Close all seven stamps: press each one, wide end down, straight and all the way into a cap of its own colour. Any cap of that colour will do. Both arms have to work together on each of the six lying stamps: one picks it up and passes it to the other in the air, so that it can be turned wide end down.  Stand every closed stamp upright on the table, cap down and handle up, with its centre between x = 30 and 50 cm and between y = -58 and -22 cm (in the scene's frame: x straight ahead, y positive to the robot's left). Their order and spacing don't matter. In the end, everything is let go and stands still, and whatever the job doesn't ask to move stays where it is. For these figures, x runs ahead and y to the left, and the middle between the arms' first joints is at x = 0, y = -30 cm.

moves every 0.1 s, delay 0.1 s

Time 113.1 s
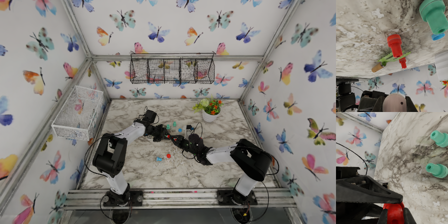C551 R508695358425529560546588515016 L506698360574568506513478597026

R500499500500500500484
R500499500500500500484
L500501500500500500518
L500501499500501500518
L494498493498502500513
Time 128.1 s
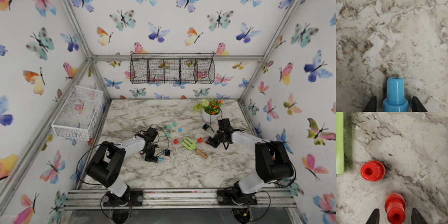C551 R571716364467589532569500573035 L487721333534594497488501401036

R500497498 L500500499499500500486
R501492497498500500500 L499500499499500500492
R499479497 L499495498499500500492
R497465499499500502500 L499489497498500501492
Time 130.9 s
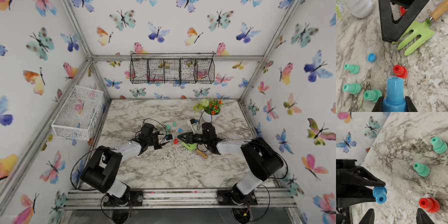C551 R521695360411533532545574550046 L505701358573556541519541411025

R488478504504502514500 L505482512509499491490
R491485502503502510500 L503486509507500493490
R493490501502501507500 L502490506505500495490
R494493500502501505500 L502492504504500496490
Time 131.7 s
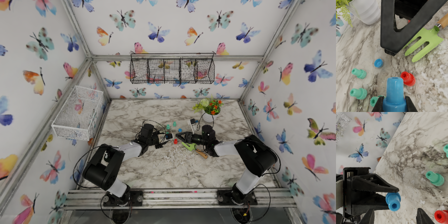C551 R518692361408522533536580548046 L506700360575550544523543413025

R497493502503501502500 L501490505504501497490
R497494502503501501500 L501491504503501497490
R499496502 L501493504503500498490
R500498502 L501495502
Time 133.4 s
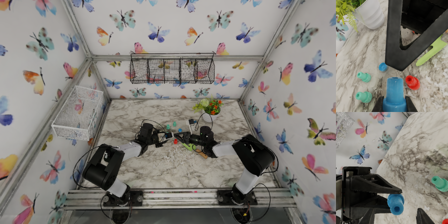C551 R512693360408519535536578551046 L506698361576546545524546414025

R484510501499500501500
R493503504
R497499505
R499499504
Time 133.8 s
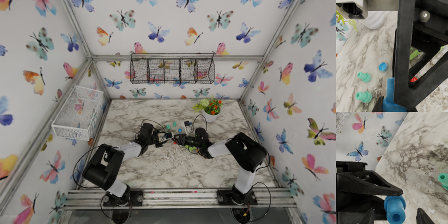C551 R509695359408520534536578551046 L506698361576546545524546414025

R499499504
R499500504
R499500503
R499500503499501500460
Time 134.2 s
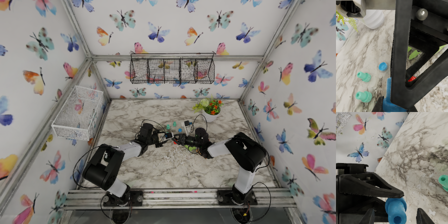C551 R508695360408519534535579551046 L506698361576546546524546414025

R499501502499500500460
R499501501499500500474
R499500500499499500485
R500499500500500500485
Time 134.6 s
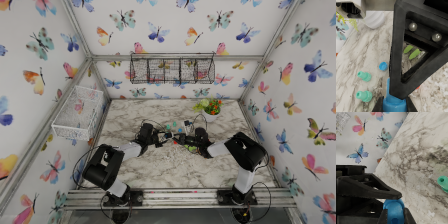C551 R508695360408519535536579550016 L506698361576546546524546414025

R500499500500500500485
L500500499499501500518
L500501499499501500518
R500500500 L495501492497502501513
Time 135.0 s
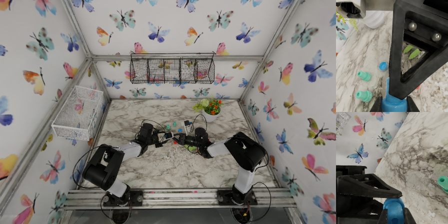C551 R508695361408519535535579550016 L506698361576546546524545414035

R501502498 L491501486496504501500
R503511497498499494490 L481494485496501501500
R505520496496499489490 L472489486497497500500
R505510502499499487490 L475492490495494501500
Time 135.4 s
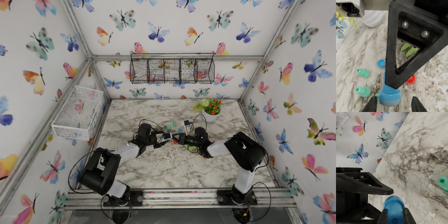C551 R508696360408521534537579549016 L502696359575547545524544414042

R504494509503499486490 L481498493493492501500
R507487515505499482490 L486508495488490503500
R512489518506499477490 L485513498485486504500
R520503521504500472490 L483511499484484504500
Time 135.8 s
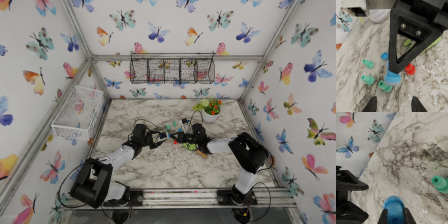C551 R508693364412533533547572552016 L496694356571551549531539413042

R525516521501500468490 L484507501485482504500
R529525523499499466490 L483504503486482503500
R531528525499499465490 L483502505487481503500
R532535525498499464490 L483504505487481503500
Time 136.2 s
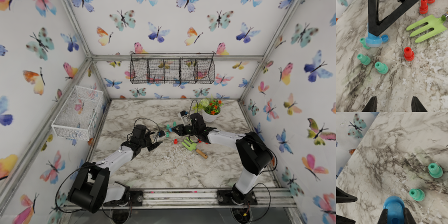C551 R512692375423552537564555554016 L491697356560561551544528415042

R533542520496499464490 L483505504487481503500
R527537509495498472490 L487504504491486502500
R526532507496498473490 L490502504492487502500
R524527507497498475490 L492501504493488502500
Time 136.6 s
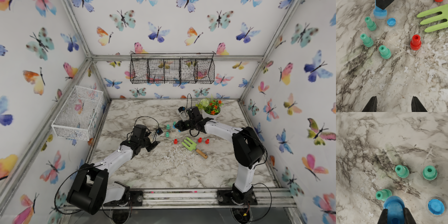C551 R517699382438570536575539554016 L487699356552568552555520419042

R520522509499498477490 L494499505494489502500
R519521507499498477490 L496499505495491502500
R519520503498499478490 L496499505496492501500
R517518503498499479490 L497500505497494501500
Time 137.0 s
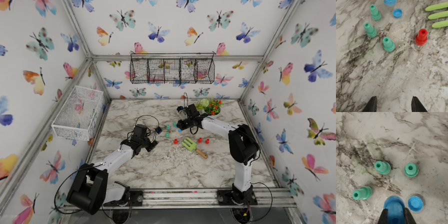C551 R520703386452580537581523554016 L485700355546572552562516423042

R515516500498499482490 L498500505497495501500
R513515498498498482490 L499499506498496501500
R513515497497498481490 L500498506498496501500
R512514497497498482490 L501499506498497501500
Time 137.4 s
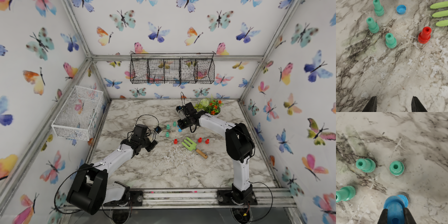C551 R523705389465586537584511554016 L484700356543573552566514426042

R510512496497498486490 L501499505
R509511494497498490490 L501500505
R507509494497499493490 L501499505
R505508495498499495490 L502499504
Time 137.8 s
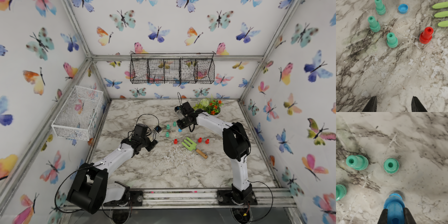C551 R524706389473589537584503554016 L484700356542575552567513427042

R504507495498499496490 L501499503
R503507495498498496490
R503507495498498496490
R503506496498498497490
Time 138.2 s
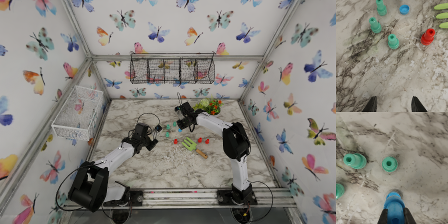C551 R525707389475590536584502555016 L484700357541575552567513427042

R502505497
R502502499
hold
hold
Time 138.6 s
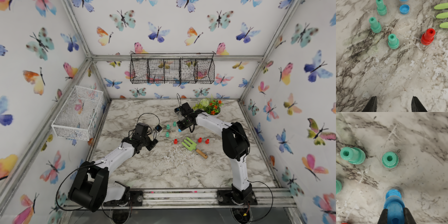C551 R525708388476591535583501556016 L484700357541575552567513427042

hold
R499501502501501501490
R498503504502501502490
R499510502501501501490
R501517499500501500490
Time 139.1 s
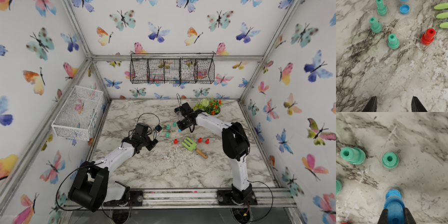C551 R525708389475590536583501556016 L484700357541575552567513427042

R502520497
R502519497
R501512499
R500506500
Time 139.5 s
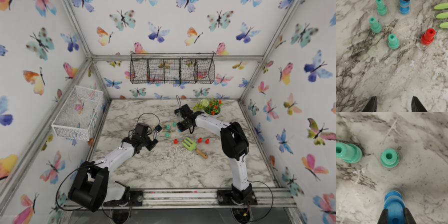C551 R525712388476591534583501556016 L484700357541575552567513427042

R500505500
R500505499
R501505499
R501504498
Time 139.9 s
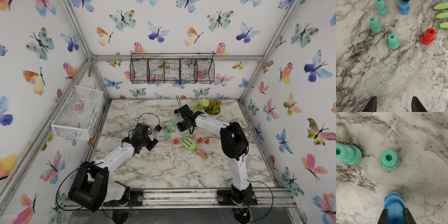C551 R525713388476591535583500556016 L484700357541575552567513427042

R500504499
R500503500
R499506500
R500508500
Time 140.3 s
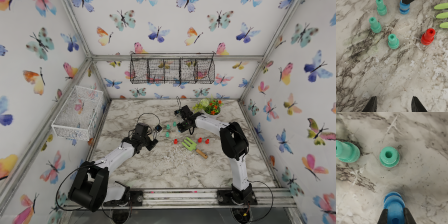C551 R525714388476590535583500556016 L484700357541575552567513427042

R500510500
R500510500
R500509500
R500508499
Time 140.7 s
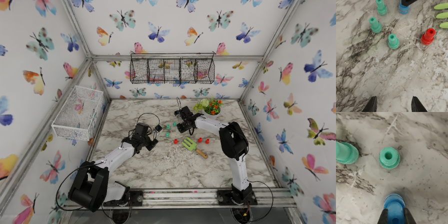C551 R525715388475590536583500556016 L484700357541575552567513427042

R501506498
R501504498
R502501497
R502497496497500499490
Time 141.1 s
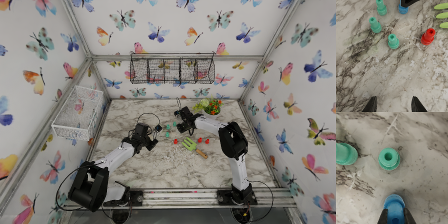C551 R525716388475590536583500556016 L484700357541575552567513427042

R502486496
R502475496
R502468498
R500463501
R500468502502501501490
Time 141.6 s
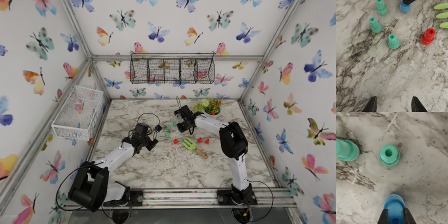C551 R526713388477592533583500556016 L484700357541575552567513427042

R500473501
R500478501
R499478501503500501490
R499478502504500501490
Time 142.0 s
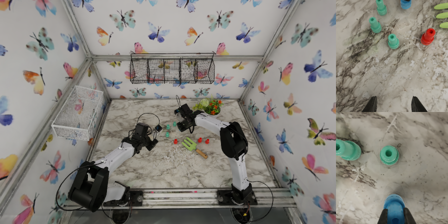C551 R526712387478592532583500556016 L484700357541575552567513427042

R498478502504500502490
R498478502504500502490
R497478502503500502490
R498478502503500502490
R497478502503500502490
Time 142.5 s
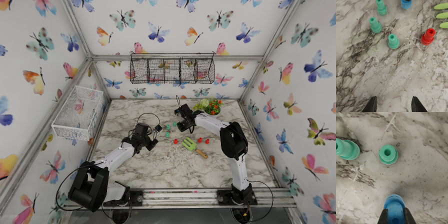C551 R526712387479592532583500556016 L484700357541575552567513427042

R497478503504500503490
R497480503504500503490
R498486502503500502490
R499495502
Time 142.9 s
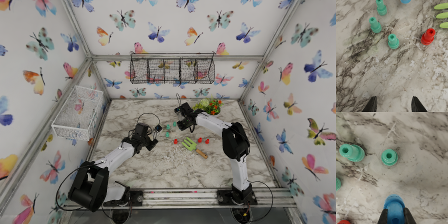C551 R526707388477591535583499556016 L484700357541575552567513427042

R500502501
R500505500
R500505499
R500505500
R500505500
R500505499
R500505499
R500505500
R501505500
R499508503500500500490
R497512505502500501490
R497521504
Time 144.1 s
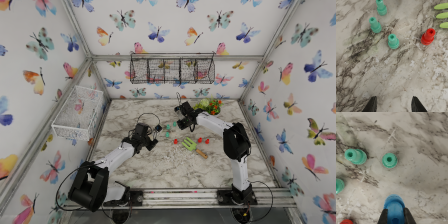C551 R525705388476590536583499556016 L484700357541575552567513427042

R499531501500500500490
R502534498
R502532498498500499490
R502524498498500499490
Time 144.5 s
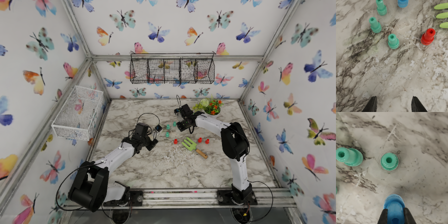C551 R525713388476590536583499556016 L484700357541575552567513427042

R501517499
R502513499
R502511498
R502510498
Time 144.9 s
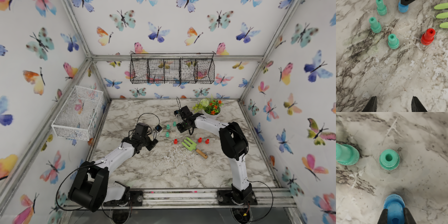C551 R525715388476590537583499556016 L484700357541575552567513427042

R502510498
R503510498498500499521
R503510497498500499521
R503510497498500499517
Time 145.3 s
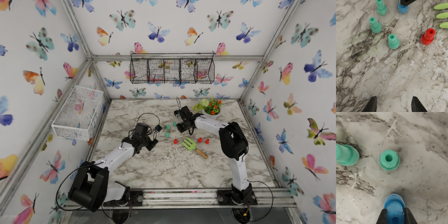C551 R525715388476590537583499556027 L484700357541575552567513427042

R503507498
R502499499
R501491499499500499500
R501477499
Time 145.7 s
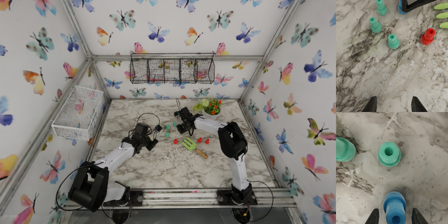C551 R526717387477591535583499556036 L484700357541575552567513427042

R502464499
R503454496
R506449491
R511448483502500502500
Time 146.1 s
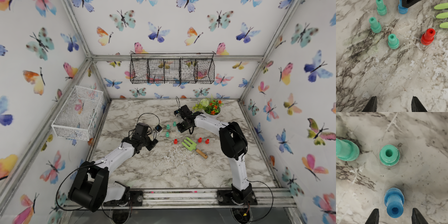C551 R526712386479592532583499556036 L484700357541575552567513427042

R512445481504500503500
R511454482504500503500
R511469483502500502500
R509482485
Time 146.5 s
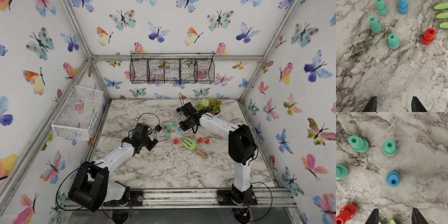C551 R529701383477590536583499556036 L484700357541575552567513427042

R508487486
R507485488
R506481489
R506480490503500502500
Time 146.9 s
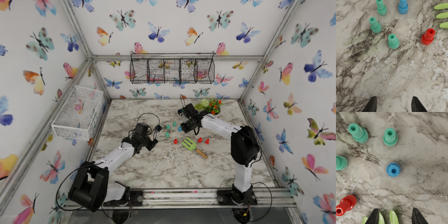C551 R531702380478591534583499556036 L484700357541575552567513427042

R504480493503500502500
R502482495503500502500
R501482498503500502500
R501483498503500502500
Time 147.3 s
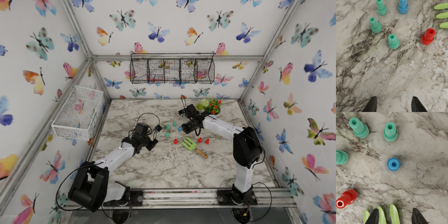C551 R532701378478592534583499556036 L484700357541575552567513427042

R500482498503500502500
R500482498503500502500
R500484498503500502500
R500490498
R500498498
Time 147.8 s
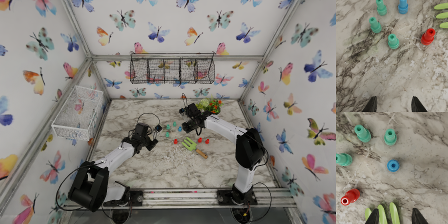C551 R532697378476590537583499556036 L484700357541575552567513427042

R501504498
R501505498
R501504499
R500503500
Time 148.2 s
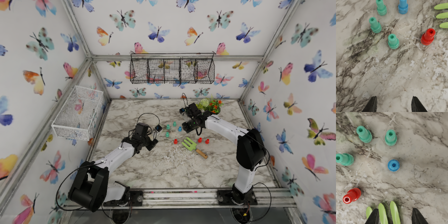C551 R532696377476590537583499556036 L484700357541575552567513427042

R500502500
hold
hold
hold
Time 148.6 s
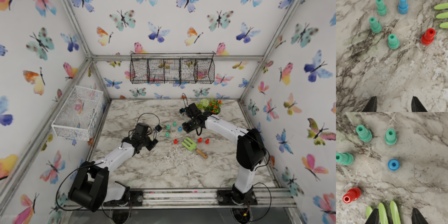C551 R532696377476590537583499556036 L484700357541575552567513427042

hold
hold
hold
hold
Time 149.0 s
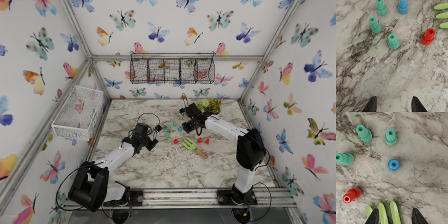C551 R532696377476590537583499556036 L484700357541575552567513427042

hold
hold
hold
hold
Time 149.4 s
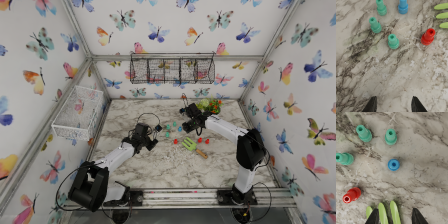C551 R532696377476590537583499556036 L484700357541575552567513427042

done
